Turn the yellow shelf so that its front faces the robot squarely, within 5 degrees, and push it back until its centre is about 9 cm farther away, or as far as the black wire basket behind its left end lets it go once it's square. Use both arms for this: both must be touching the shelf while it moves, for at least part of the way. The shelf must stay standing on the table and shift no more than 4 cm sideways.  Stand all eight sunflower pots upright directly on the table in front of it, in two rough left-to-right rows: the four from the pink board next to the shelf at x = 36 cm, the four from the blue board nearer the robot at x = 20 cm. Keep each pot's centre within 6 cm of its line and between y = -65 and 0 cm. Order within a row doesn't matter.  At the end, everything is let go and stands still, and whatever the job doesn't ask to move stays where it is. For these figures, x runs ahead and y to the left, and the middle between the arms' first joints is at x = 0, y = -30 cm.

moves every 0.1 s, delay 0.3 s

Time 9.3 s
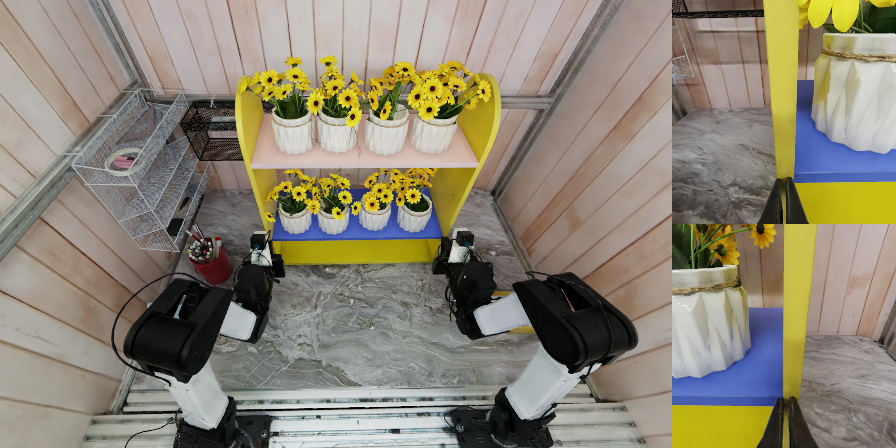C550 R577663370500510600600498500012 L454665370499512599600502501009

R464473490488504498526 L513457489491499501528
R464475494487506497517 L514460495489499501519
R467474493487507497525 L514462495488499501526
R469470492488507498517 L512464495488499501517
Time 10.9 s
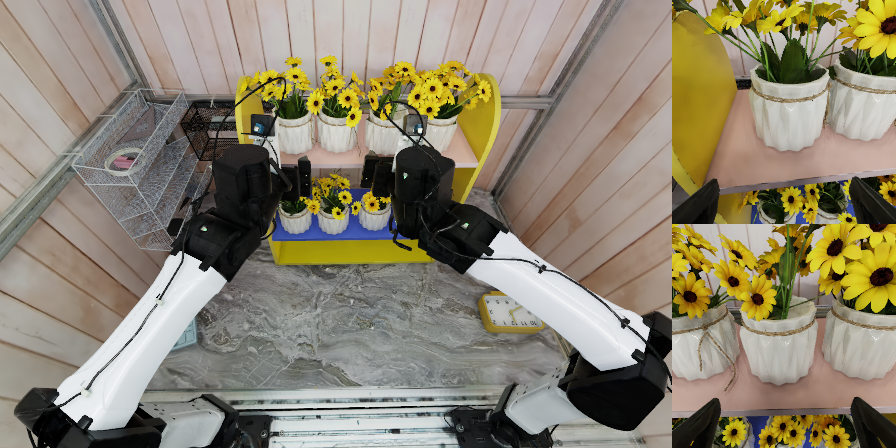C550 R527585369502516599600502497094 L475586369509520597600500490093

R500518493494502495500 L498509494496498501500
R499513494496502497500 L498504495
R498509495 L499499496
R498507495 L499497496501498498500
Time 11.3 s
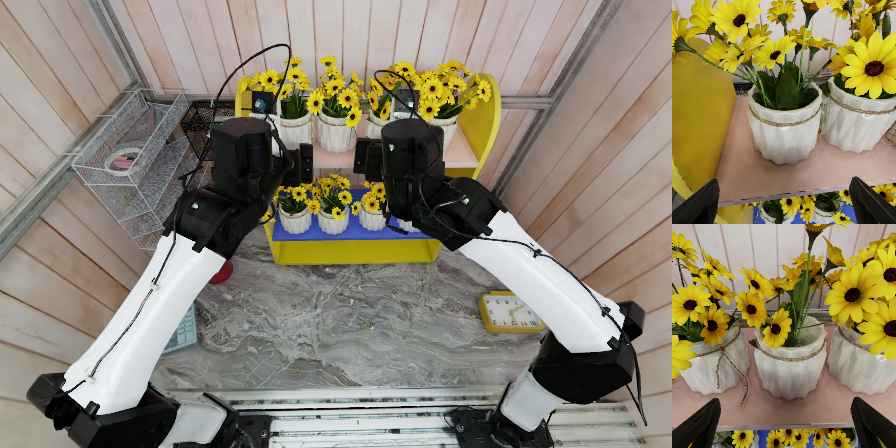C550 R526583369504521598600497497094 L475585369509527596599503490093

R498505496 L499497497502498498500
R499504498 L498497497501498499500
R500504500 L497497498
R500503500 L498497498
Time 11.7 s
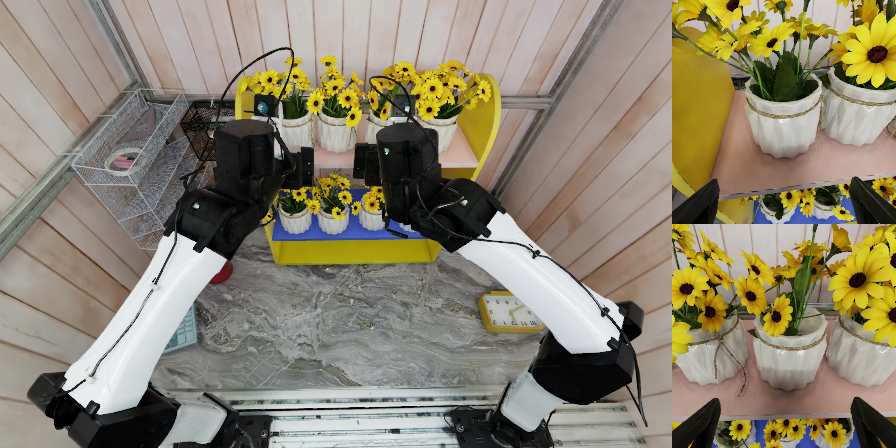C550 R525584368505523597600496496094 L476585369509528596600502490093

R500504500 L498497498
R499502500 L499498498
L499498498
hold
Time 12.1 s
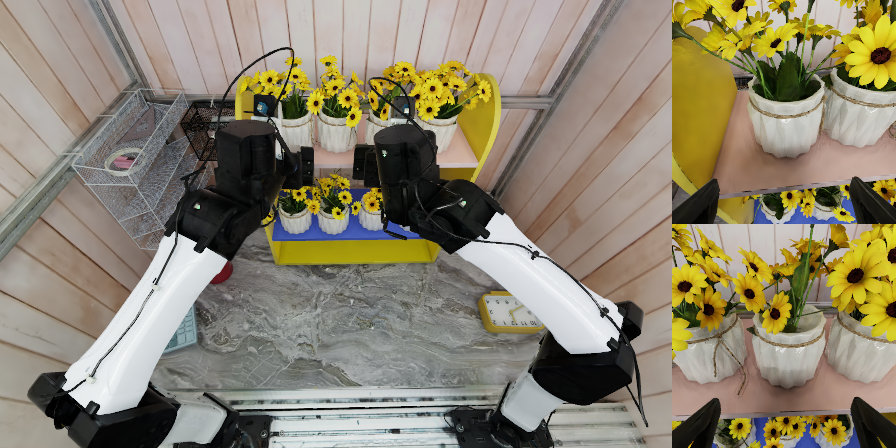C550 R525585368506523597600496495094 L475585369507528596600502492093

hold
hold
L501502501
hold
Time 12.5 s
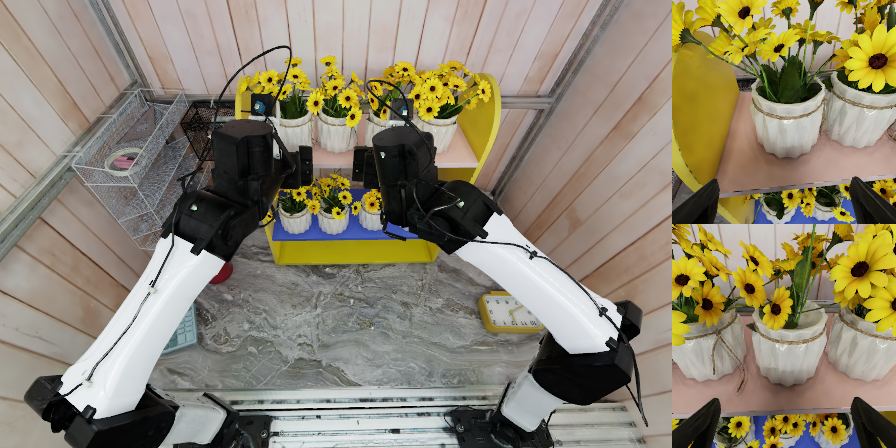C550 R525586368506523597600496495094 L475584368507527596600502492093

hold
hold
hold
R501498513502500501500 L502499513502500499500
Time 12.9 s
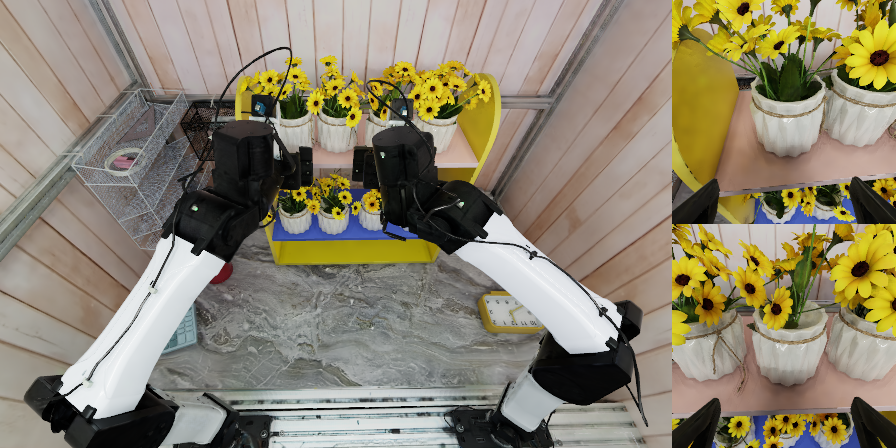C550 R525586368506523597600496495094 L475585368507527596600502492093

R502497525504501501500 L504499525503500499500
R502497544505502501500 L507500544505500499500
R504497558506503500500 L508501559505500500500
R503496556505501500500 L506498558505500500500
R502496547504499500500 L505493550504501500500
R500493532503497500500 L504489534504502500500
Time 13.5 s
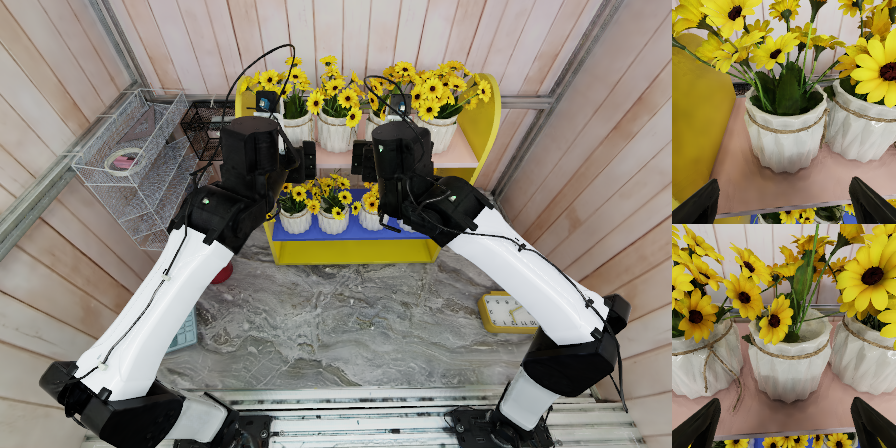C550 R525586375508521597600497492094 L476585375506525597600501493093

R501491523502497501500 L502488524504502500500
R501493517 L501493517
R501498515 L501497515
R501504511499498498500 L500500513
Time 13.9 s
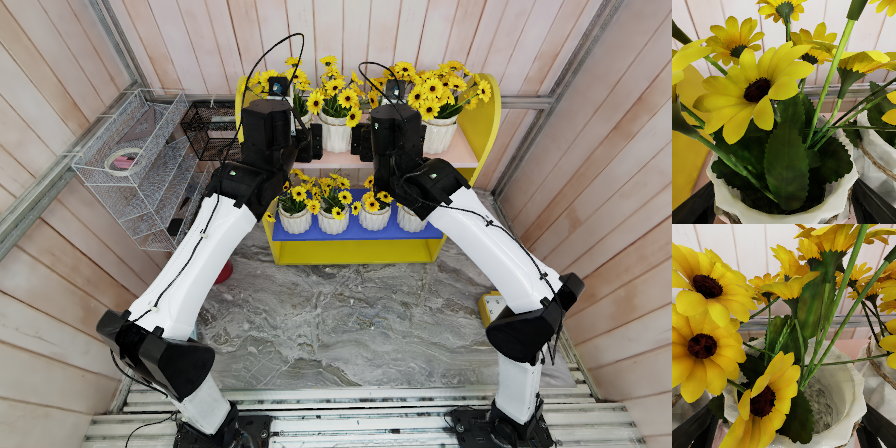C550 R526586390510518598600498490094 L478585391506522597600500494093

R501508509498498497500 L500502510
R501507506498499497500 L499501508
R501507506498499497500 L499500507
R501507506498499497500 L499500507
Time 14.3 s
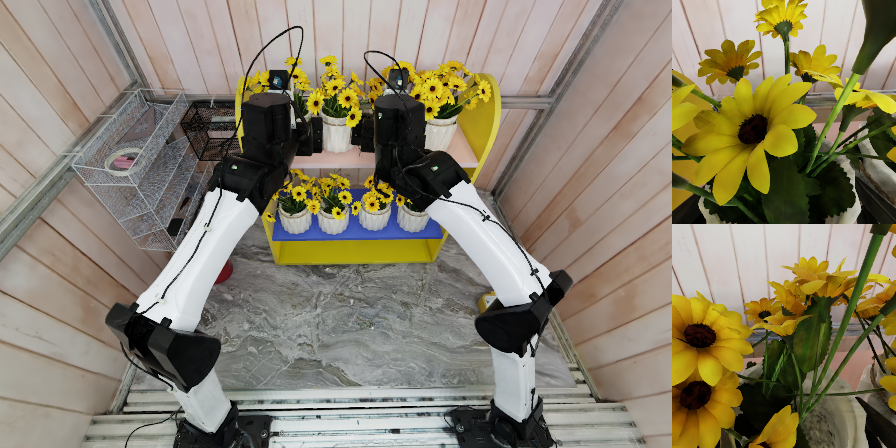C550 R526583392509516598600500491094 L478585393507521598600500493093

R501507506498499498500 L499501507
R501505505 L499502505
R500503503 L500503503
L501502501
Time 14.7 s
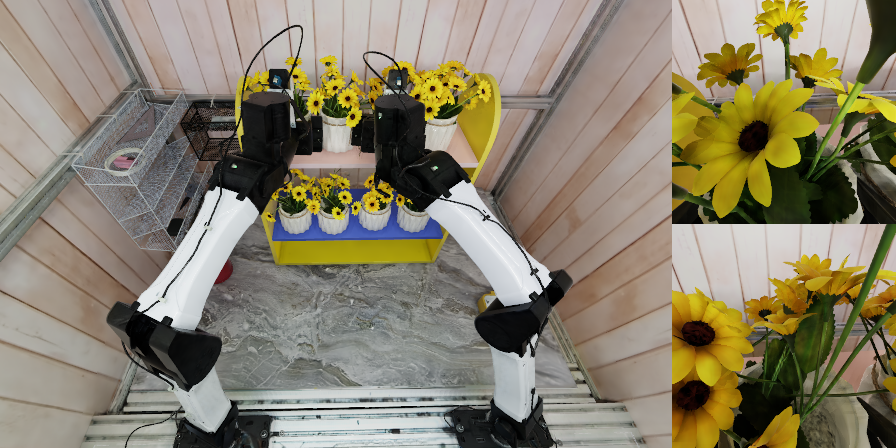C550 R526584393509517598600499491094 L478584394507520598600500493093

R501497499
R501497499
R501497499
R500498500
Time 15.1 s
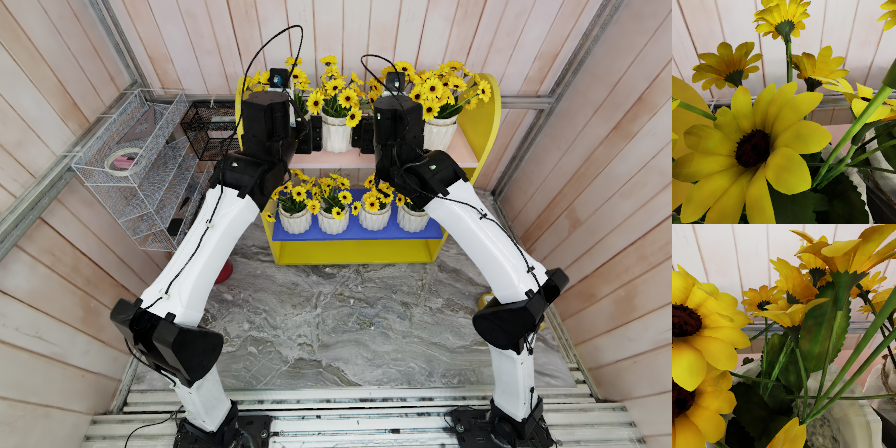C550 R526586394508518598600497492094 L478584395507521598600501493093

R501498500
R501498500
hold
hold
R500500500501500500460 L500501500499500500460
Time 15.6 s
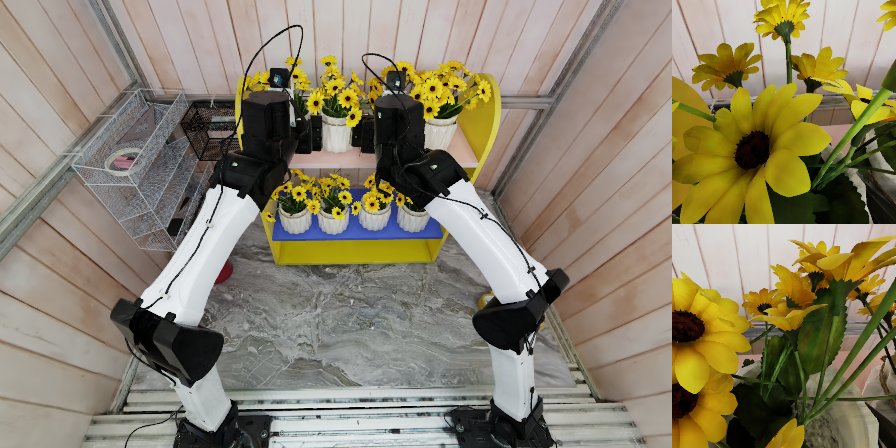C550 R526585394508518598600497492094 L478584395507521598600501493093

R500500500501500500460 L500501500499500500460
R500500500500500500460 L500501500500500500460
R500500499500500500460 L500501499500500500460
R500500499500500500460 L500501500500500500460
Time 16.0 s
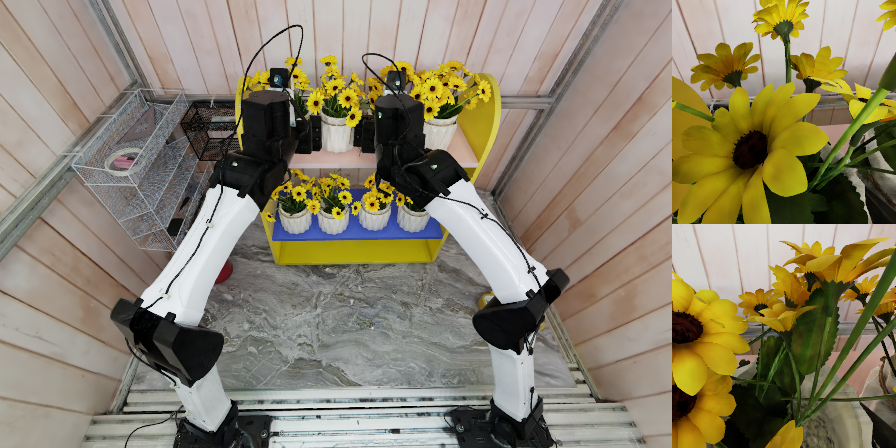C550 R527585394508518598600497492088 L478584395507521598600501493090

hold
hold
hold
hold
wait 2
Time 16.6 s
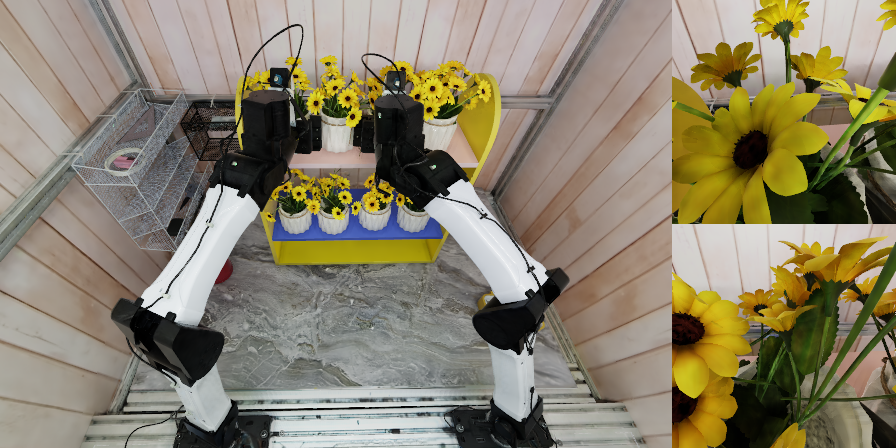C550 R526585394508517598600497492088 L478584395507521598600501493090

hold
hold
hold
hold
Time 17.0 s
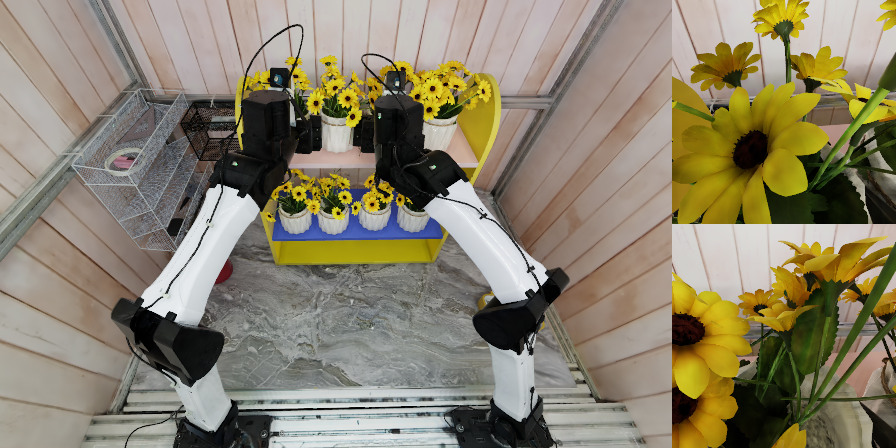C550 R526585394508517598600498492088 L478584395507521598600501493090

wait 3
R501491492 L499491492
R500482485501500499490 L499482484501500500490
R500475475 L498475472
R498468467503500501490 L494468460
R498466467505500502490 L494465457
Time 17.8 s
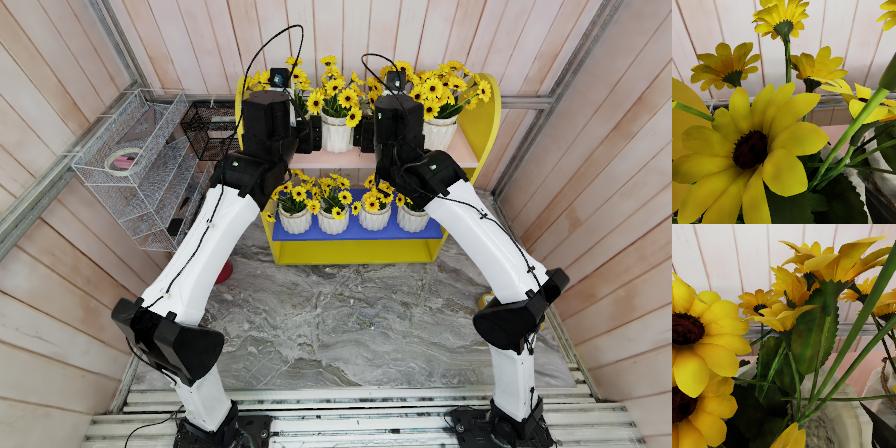C550 R527585393508518598600496492088 L478584395507521598600501493090

R502465465506501503490 L493465451504499499490
R506465463506502505490 L490465449506498498490
R509467466507503506490 L489467452508497497490
R508467463508503507490 L488464451509497496490
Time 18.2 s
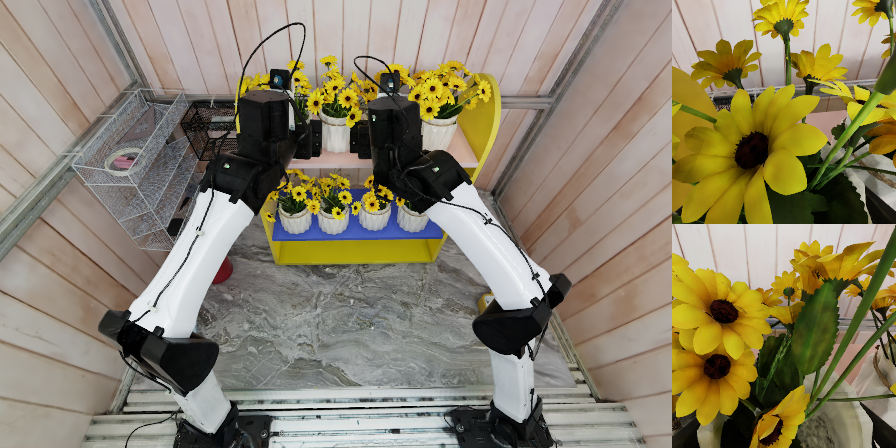C550 R523584386507522597600492495088 L479583386509527596599503490090

R508468460508503507490 L488464451510496495490
R506467458508503509490 L488465450509496495490
R506465455509503510490 L488469450509496495490
R507467452509504511490 L486473451508496495490
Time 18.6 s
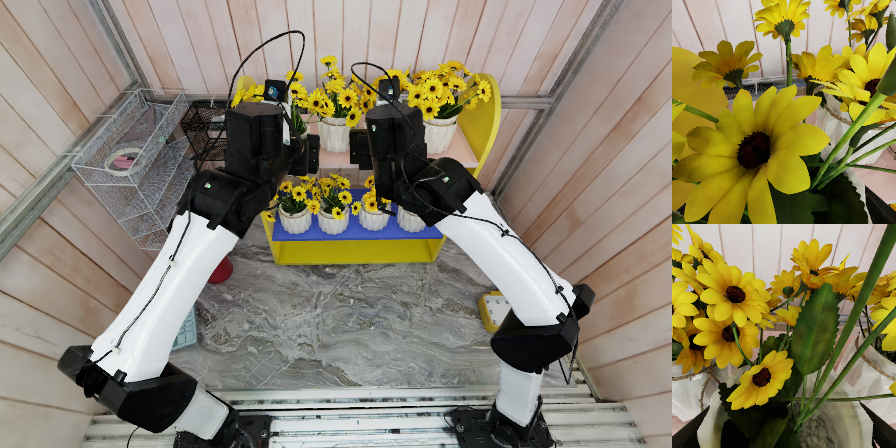C550 R523584377507523597599488495088 L478583374509528595599505489090

R509471451508504510490 L485478452508495495490
R509472463507505510490 L486478464508495495490
R510483467507505510490 L486489470507494494490
R511495468506505509490 L486500475507493494490
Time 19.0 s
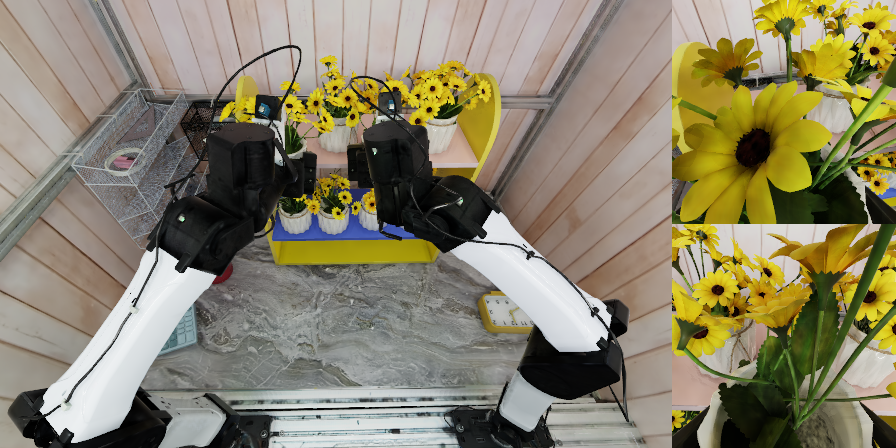C550 R522581363506522597599488497088 L478581359510527596599506488090

R509504462505503508490 L487510474507492494490
R507492472506503511490 L489497481509493493490
R509494482508503513490 L488492490511493491490
R511503491508503513490 L487493496513492490490
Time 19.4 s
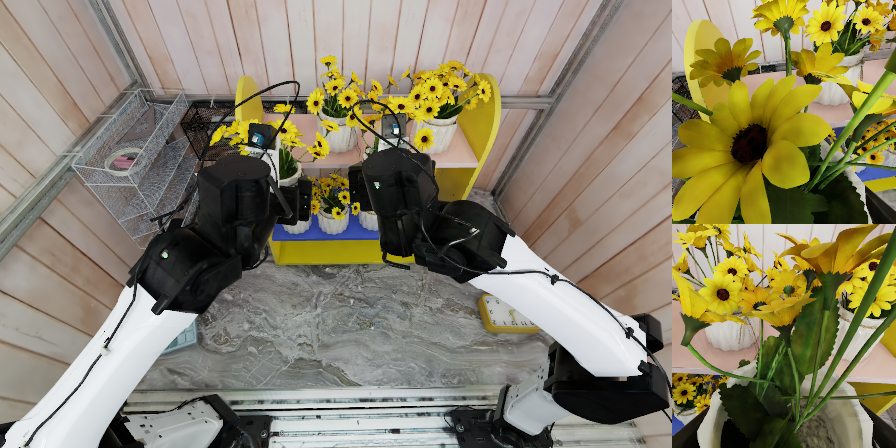C550 R522585352506522597599486497088 L476588349508530595599508489090

R511517492507502512490 L488504497512492490490
R505504494507501512490 L490497498511493491490
R502502497508500514490 L493494500512494490490
R501503499508499515490 L493494501513494489490
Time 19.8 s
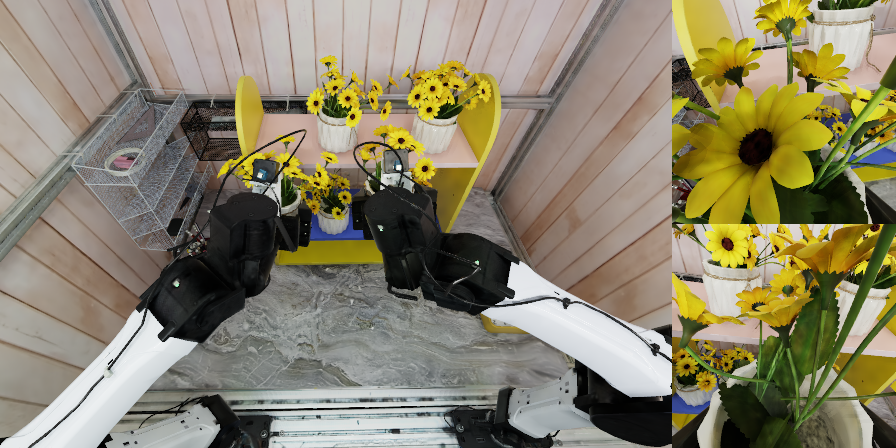C550 R524596345505523597599485499088 L474601345505531595599510492090

R502512499507498513490 L492502500512493490490
R500502500507498512490 L493495500512494490490
R499502502507498513490 L494494501512494490490
R499505503508498513490 L494496501513493489490
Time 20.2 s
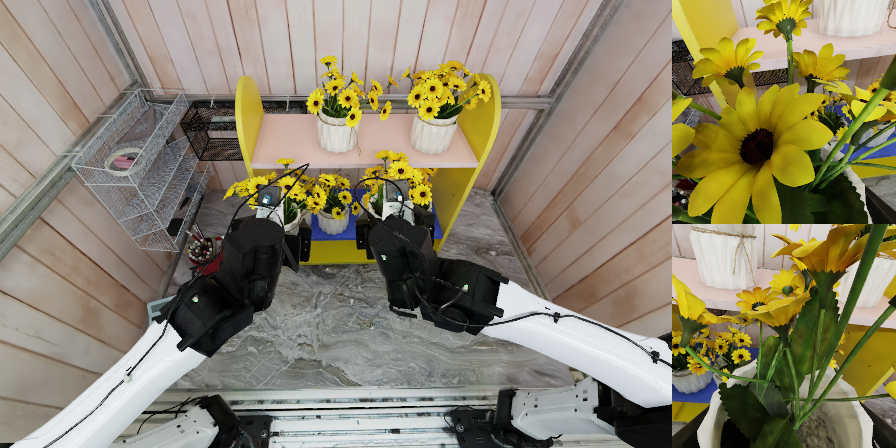C550 R526608343503523597599486500088 L473613344502532595599510494090

R502512503507497512490 L493502501513493490490
R501503504507498512490 L494495501512494490490
R499502504507498512490 L494495502512494490490
R498502504508498514490 L494494503513493489490
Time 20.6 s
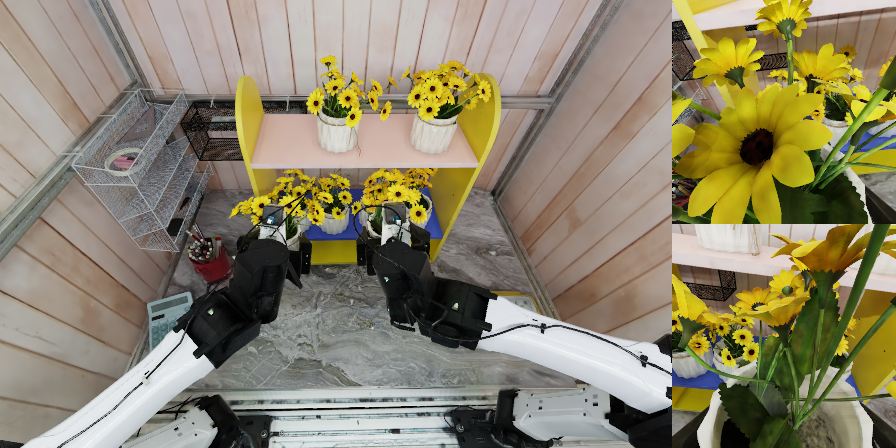C550 R526620343500523597599486503088 L472624344500531595599510497090

R499510504508497513490 L493502503512493490490
R499503505507498512490 L494496503511493491490
R497502506508498512490 L496497504512494490490
R496502507508498513490 L496498507513493490490
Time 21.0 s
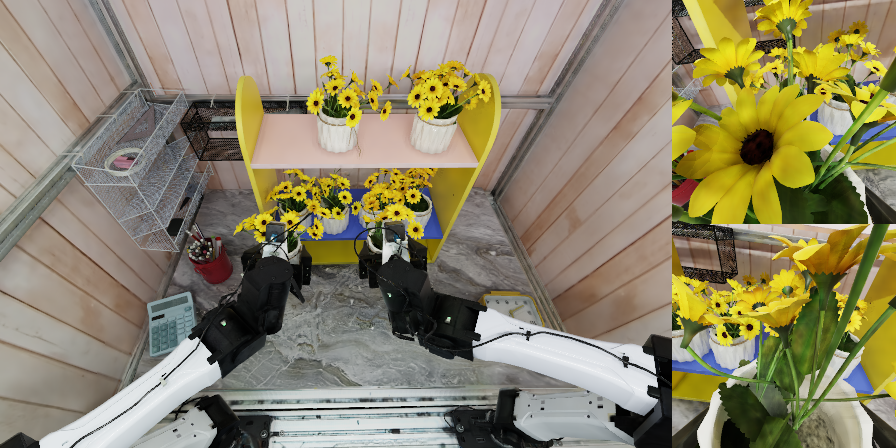C550 R527632342497524597599487506088 L471635344497531595599510499090

R496513507508497512490 L497508507512493491490
R495508507507498510490 L497501508510494492490
R493509510507498510490 L498499510511494491490
R492509512507498511490 L498498512512494490490
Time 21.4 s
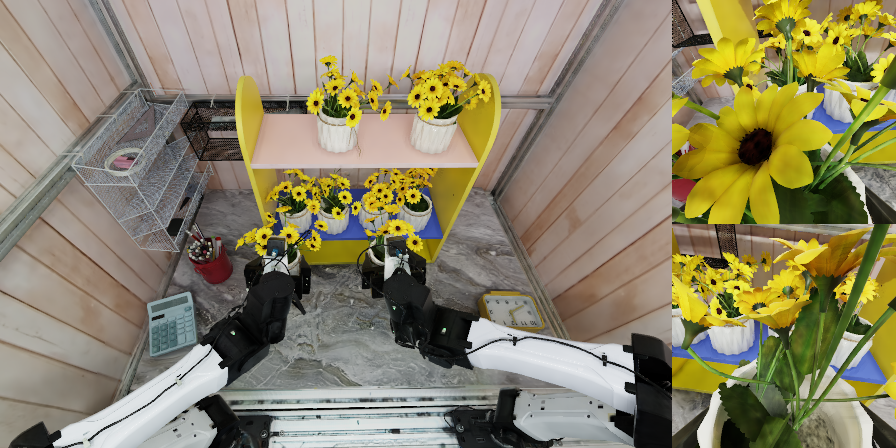C550 R529642342494523597599489509088 L470646344495531595599510502090

R493515514507498511490 L499507514512494490490
R493509512507498510490 L497502512511494491490
R492508513507498510490 L497500515512494490490
R491507516508498512490 L499497518514495489490
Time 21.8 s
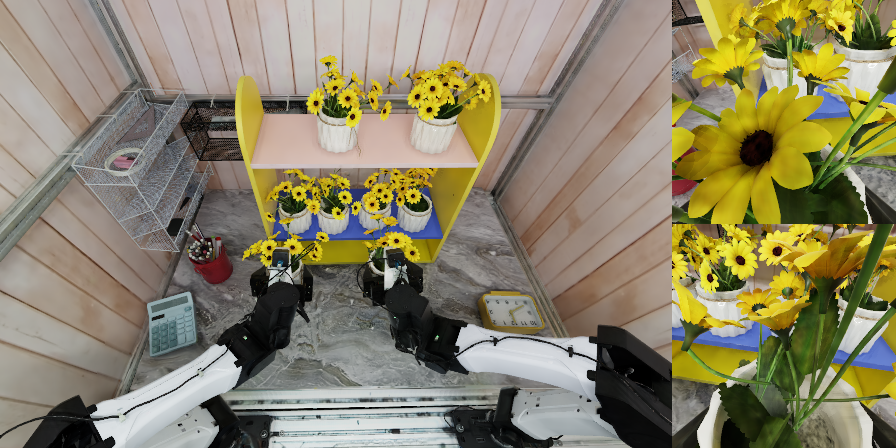C550 R530654344492524597599489511088 L470657344494531595599511502090

R491513519508498512490 L500504521513495490490
R492508515508499510490 L500498518512496491490
R491507516508498510490 L502496519513497490490
R490504518510498512490 L504495522514497489490
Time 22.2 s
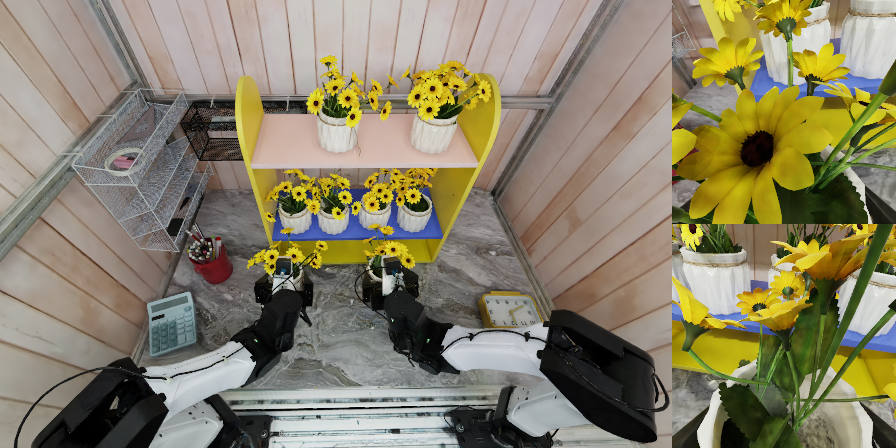C550 R530666346491525596599489512088 L468669347491532594599511505090

R491510521509499512490 L504504523513497490490
R492507517508499510490 L503500519512497492490
R492501514509499510490 L503494517513498491490
R490495513510499511490 L504487516514498490490
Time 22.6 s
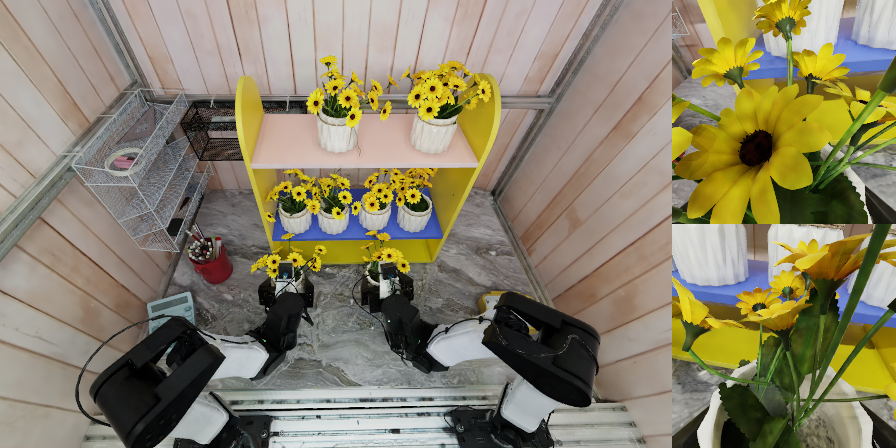C550 R530675349490525596599490513088 L468677350490532594599510507090

R491496513510499511490 L503489515513498491490
R492496513509500510490 L503491513512498493490
R492487512509500510490 L502485512511498493490
R491487511508500509490 L502488511509498494490
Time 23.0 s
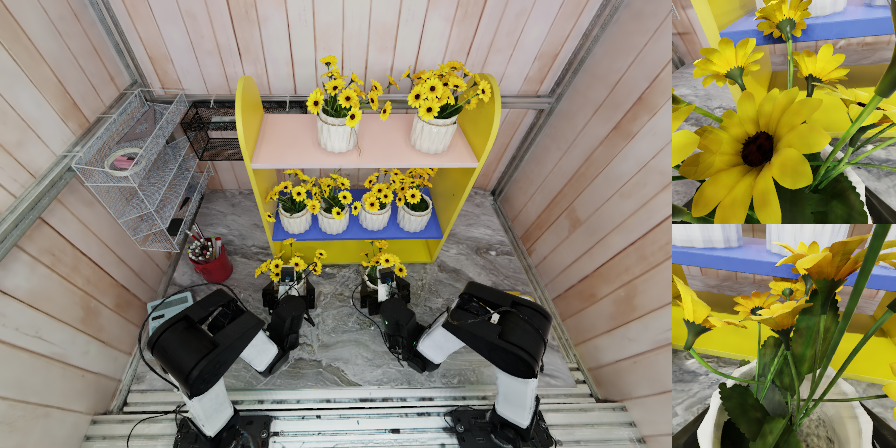C550 R530686351489526596598490514088 L468686352490531595599509507090

R492490510507500508490 L502491510508498495490
R492493510507500507490 L502493510507498496490
R493496509506500506490 L501495509506498496490
R493498508506500505490 L501498509505498497490
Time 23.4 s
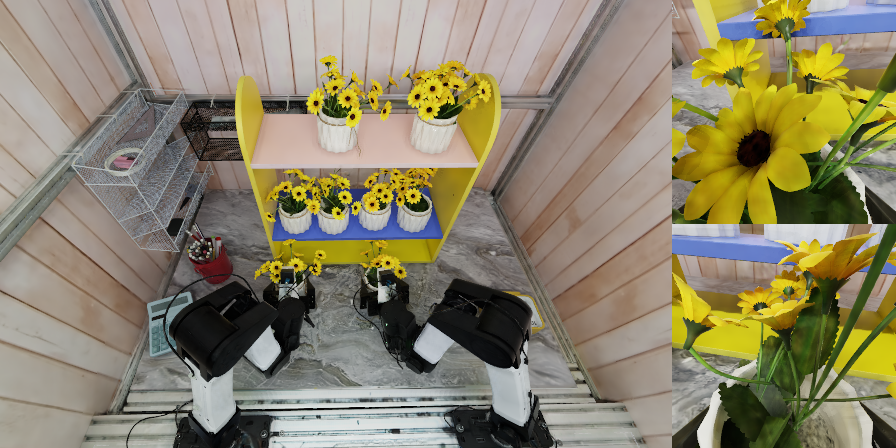C550 R530687352488523597599493514088 L469686353491527596600505508090

R494501508505500504490 L501501508504498498490
R495501507504500504490 L501501508504498498490
R496501506503500503490 L500501507502498499490
R496501505 L500500506
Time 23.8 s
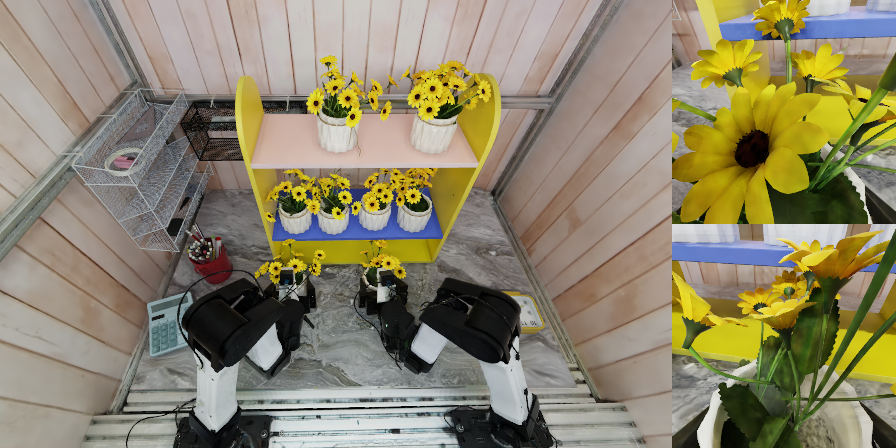C550 R529687353487520597599496514088 L469686354492524597600502508090

R496501505502500502514 L499500505501498500514
R496501505502500501508 L499500505501498500505
R496501505502500501507 L499500505501498500505
R497500504 L499500505
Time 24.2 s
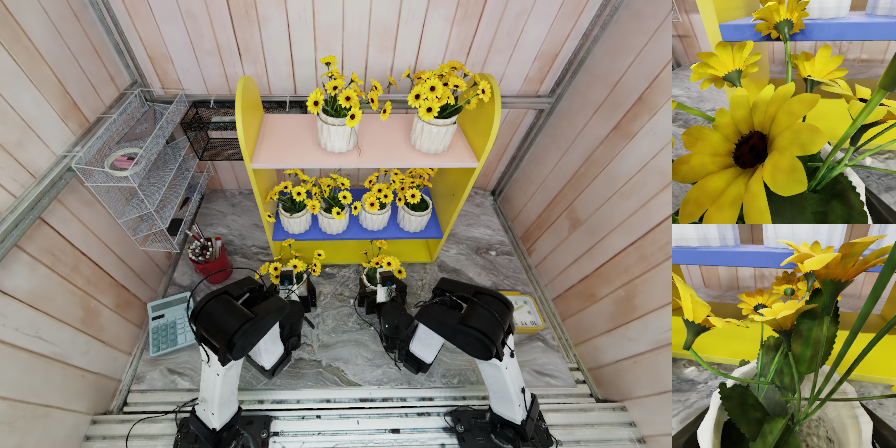C550 R529687354487518597599496514088 L469686354492523597600502508090

R499498502 L499499503
R499498501 L498500501
hold
hold
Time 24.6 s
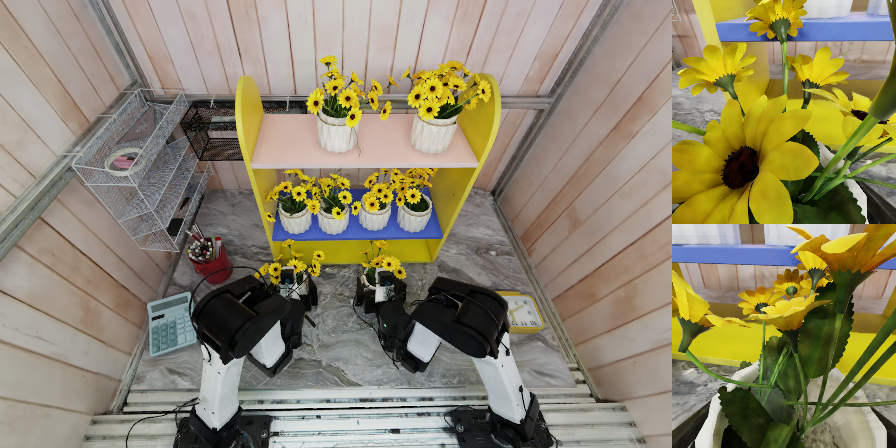C550 R528688355487517598599497513094 L469687356491522597600501509093

hold
hold
hold
hold
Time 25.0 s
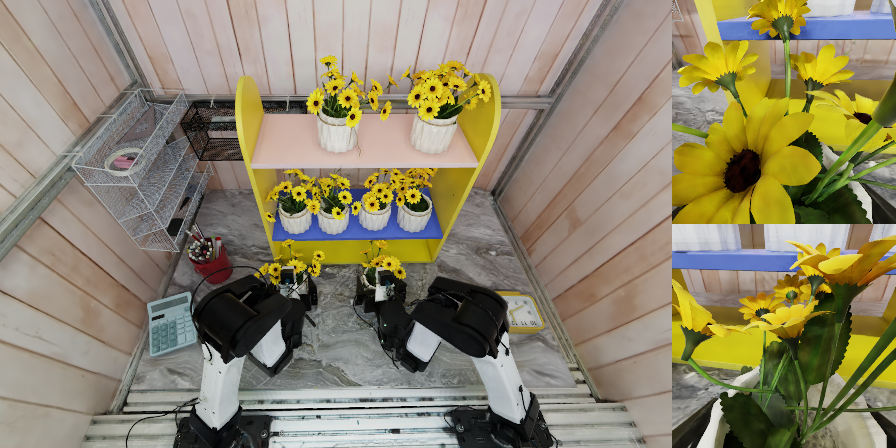C550 R528687355487516598599497513094 L469687356490522597600502510093

hold
hold
hold
R502494490498500500500 L501493490498500500500
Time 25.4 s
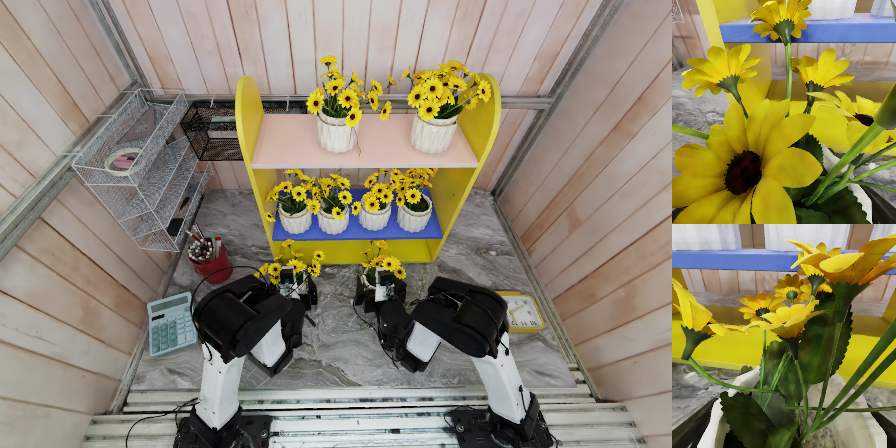C550 R528687355487516598599497513094 L469686356490522597599501510093

R503487481496500500500 L503487480496500500500
R507475471495500499500 L505476470494501500500
R507463466495501501500 L507468465494501499500
R513451476495502501500 L509461475493502500500
R521448487495503499500 L510460485492503502500
R527447498494503497500 L512458496491505505500
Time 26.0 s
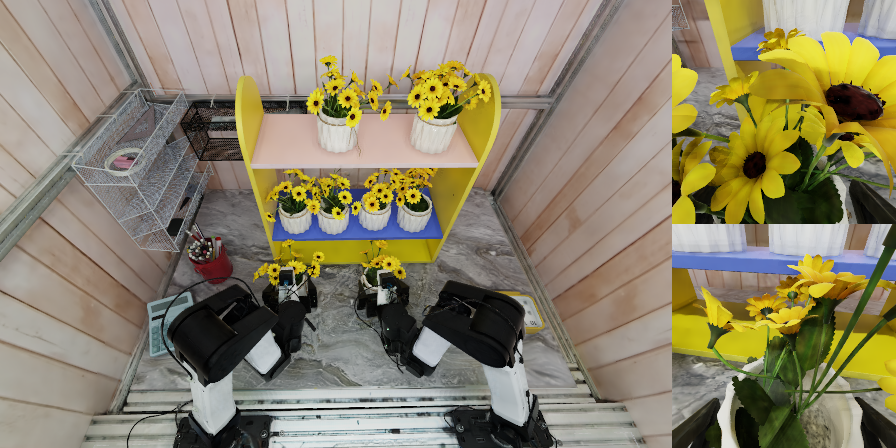C550 R528680348485519597599497516094 L471677350492522597600499508093

R529450502493503495500 L517454501491507506500
R527453506492502493500 L520453503491509507500
R523450506493500493500 L522452502491510507500
R522450505493498493500 L523450502492511507500
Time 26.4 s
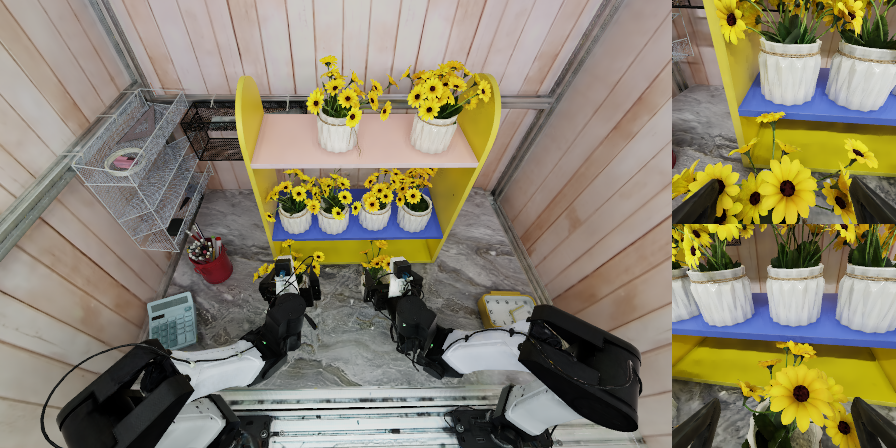C550 R534657347486517598599502514094 L474656349495520598600495506093

R522450504493498493500 L524448502493512506500
R521448506493498493500 L524444503494512506500
R520446507493497494500 L523442505495512505500
R520446510493497494500 L522441509495512504500
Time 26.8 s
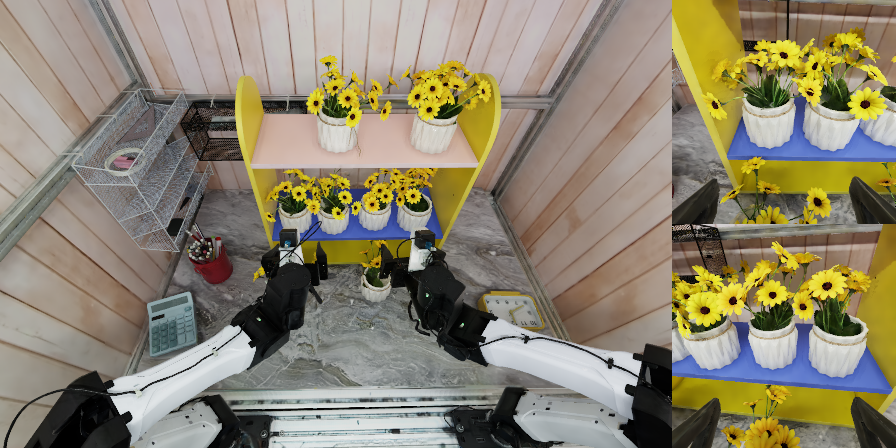C550 R541636351488518598599502512094 L481636352501522597600498500093

R520446510493497495500 L522446512495512505500
R518446513494497495500 L521450516494512505500
R516448516494497495500 L520450519494511505500
R514453520493497495500 L519449521495511504500
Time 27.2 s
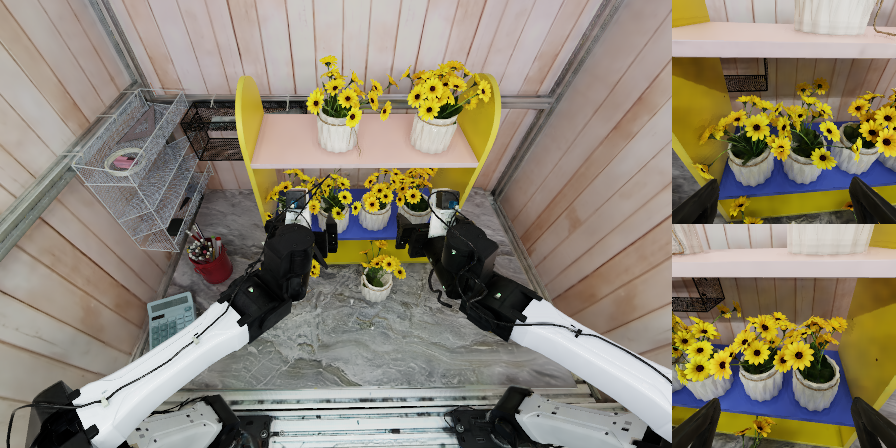C550 R548614357489520597599501511094 L488612357509521597600498491093

R513456521493496495500 L518449522496511504500
R511463517493496496500 L515460517495510504500
R509471512494496497500 L513469512495509504500
R504489502494496497500 L510489503495507504500
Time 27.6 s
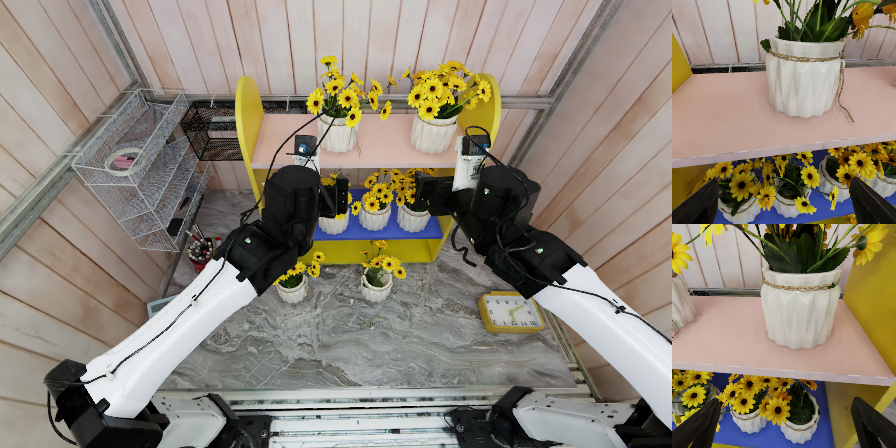C550 R553592366490521597600500510094 L493592367516521597599499484093

R501501497495497497500 L506501497495506504500
R500506494495498498500 L504507493495505503500
R501503494497499499500 L503504494497504502500
R501499495 L502500495498503500500
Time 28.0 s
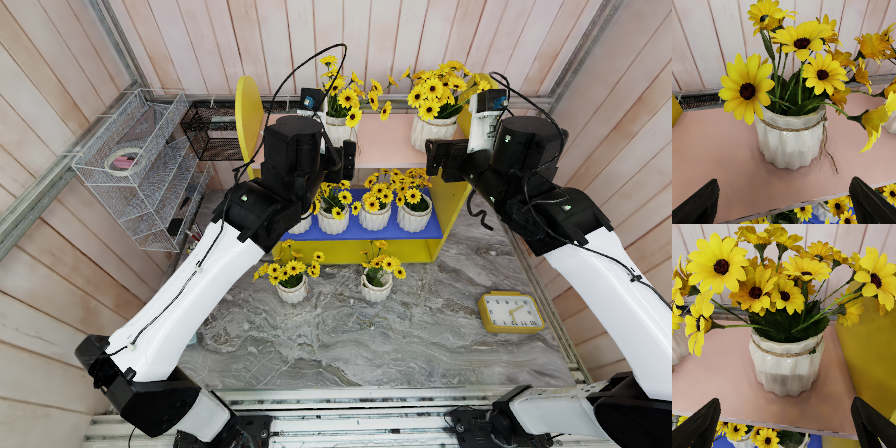C550 R556584370488524596599499512094 L496583372520523595598501480093

R502497495 L502498495
R502495495 L501497496
R502494496 L500496497
R502494496 L500495497
